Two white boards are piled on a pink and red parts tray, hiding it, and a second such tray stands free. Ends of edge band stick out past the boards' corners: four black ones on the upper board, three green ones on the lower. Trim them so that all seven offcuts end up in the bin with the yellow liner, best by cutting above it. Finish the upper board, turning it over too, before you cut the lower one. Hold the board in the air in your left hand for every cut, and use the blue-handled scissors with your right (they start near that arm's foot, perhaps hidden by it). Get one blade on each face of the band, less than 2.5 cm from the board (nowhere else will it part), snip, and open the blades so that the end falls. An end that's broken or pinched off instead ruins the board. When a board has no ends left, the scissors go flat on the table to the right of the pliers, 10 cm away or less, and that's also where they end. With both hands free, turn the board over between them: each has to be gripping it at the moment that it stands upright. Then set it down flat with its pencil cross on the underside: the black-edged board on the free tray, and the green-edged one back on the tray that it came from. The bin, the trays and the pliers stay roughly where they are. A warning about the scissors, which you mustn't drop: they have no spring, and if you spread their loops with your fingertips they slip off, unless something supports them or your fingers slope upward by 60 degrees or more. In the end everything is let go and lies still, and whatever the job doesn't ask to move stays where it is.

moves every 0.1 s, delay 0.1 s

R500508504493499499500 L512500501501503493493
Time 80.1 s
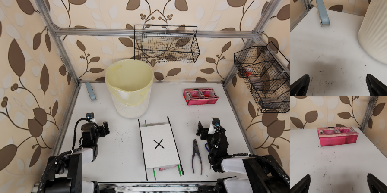C552 R595704361513526596599496488094 L435710363494550586598488513093

R499516509487499498500 L524500502503506485493
R498520511482498498493 L533499501503509479489
R499521511480498498493 L540499500503511475493
R501525504476497498493 L543497498503512474489
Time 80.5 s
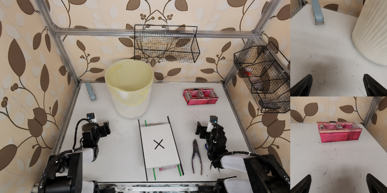C552 R593706364511536593599494490089 L439711364504549587597477509082

R502527500474497498500 L545496497502512473492
R502526495474497498494 L545495494501513473488
R502524492474497499500 L544493493500513472492
R502522487474497499494 L543492490499514473490
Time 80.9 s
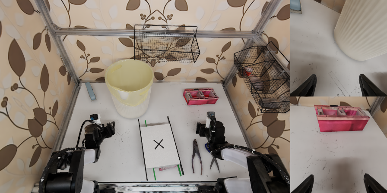C552 R594712366510557582599491495081 L453711363527544586587451498066

R503519485473498500500 L543492488498514473494
R502516481473498500495 L543492485497515474492
R502513478473498501500 L542493483496515474495
R503511472473498501495 L540493481495516475494
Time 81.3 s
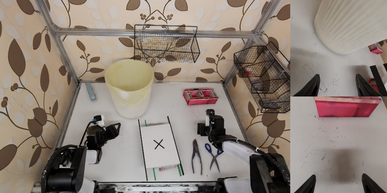C552 R594715364508572569599490498075 L463710360545538581574433491058

R503509469472498502500 L539492479494517475500
R502505466472498502494 L538491476493517476500
R502502464473498503500 L537491474492518476500
R501499460473499503495 L536492471491518477500
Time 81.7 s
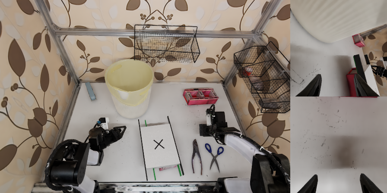C552 R595714357506587549600492502068 L475710354566530569552416487053

R501498457472499504500 L534493469490519478500
R500495456472499504495 L532492466490520479500
R500493455472499504500 L530491465490520480500
R499496453472500505495 L528490463489520482500
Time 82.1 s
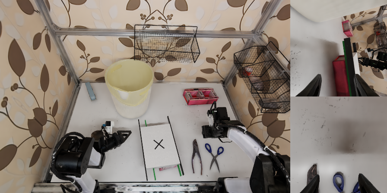C552 R595712349504595531600495503063 L483710346580524556534407491053

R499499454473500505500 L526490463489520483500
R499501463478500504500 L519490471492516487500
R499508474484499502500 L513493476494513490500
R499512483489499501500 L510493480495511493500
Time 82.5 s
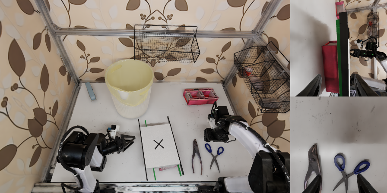C552 R595712338500600508600500503059 L489709337591516539518402498053

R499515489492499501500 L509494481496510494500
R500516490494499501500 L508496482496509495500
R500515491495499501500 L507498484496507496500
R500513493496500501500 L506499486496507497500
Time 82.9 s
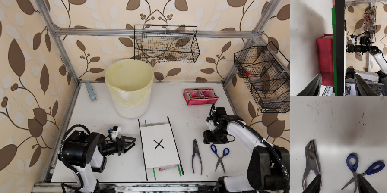C552 R595716337500600504600500503059 L491708334593513534514401499053

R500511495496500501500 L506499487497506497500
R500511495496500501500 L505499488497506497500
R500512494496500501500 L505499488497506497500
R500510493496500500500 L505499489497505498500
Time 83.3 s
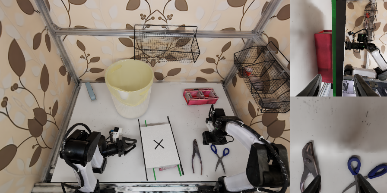C552 R595719337500600502600500504059 L492708332595511530511401502053

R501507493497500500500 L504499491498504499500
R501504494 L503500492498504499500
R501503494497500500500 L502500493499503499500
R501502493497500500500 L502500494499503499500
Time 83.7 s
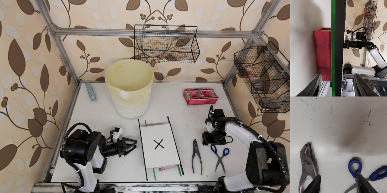C552 R595720337500600502600500504059 L493707331595511528510401502053

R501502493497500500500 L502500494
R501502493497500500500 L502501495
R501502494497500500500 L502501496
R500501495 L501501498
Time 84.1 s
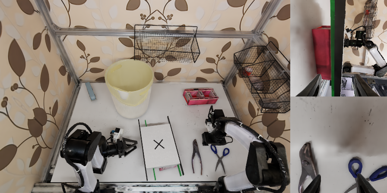C552 R595721337500600502600500504059 L493707330596510526510401503053

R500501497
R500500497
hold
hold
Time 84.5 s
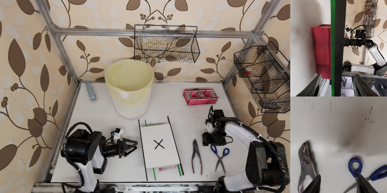C552 R595721336500600500600500504059 L493707330596510526510401503053

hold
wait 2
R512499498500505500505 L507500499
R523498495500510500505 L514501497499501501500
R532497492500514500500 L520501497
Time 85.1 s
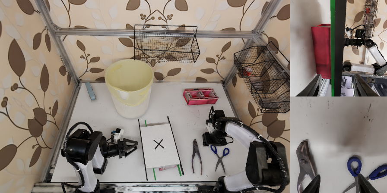C552 R597721335500600500600500501062 L495708329597510524510401503053

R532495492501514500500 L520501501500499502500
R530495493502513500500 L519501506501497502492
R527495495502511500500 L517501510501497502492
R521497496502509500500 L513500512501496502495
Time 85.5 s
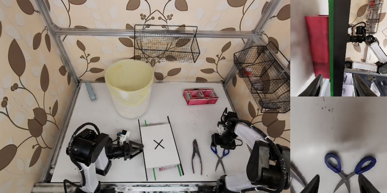C552 R608721332499600498599500483063 L502708326597512520511401503048

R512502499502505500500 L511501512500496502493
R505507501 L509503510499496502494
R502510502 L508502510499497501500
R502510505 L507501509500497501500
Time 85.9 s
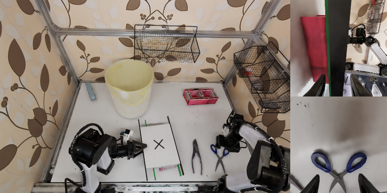C552 R612723329499600497597501477063 L506708327597513520512401503040

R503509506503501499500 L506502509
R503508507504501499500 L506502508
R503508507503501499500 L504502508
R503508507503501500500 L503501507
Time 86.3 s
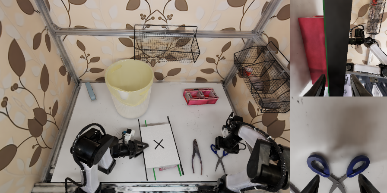C552 R613725329499600497597501477063 L507709328597513520513401503040

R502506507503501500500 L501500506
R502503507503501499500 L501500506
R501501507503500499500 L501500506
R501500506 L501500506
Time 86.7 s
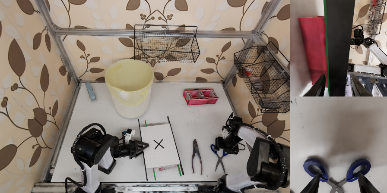C552 R613727329499600497597501476063 L508709328597513521513401503040

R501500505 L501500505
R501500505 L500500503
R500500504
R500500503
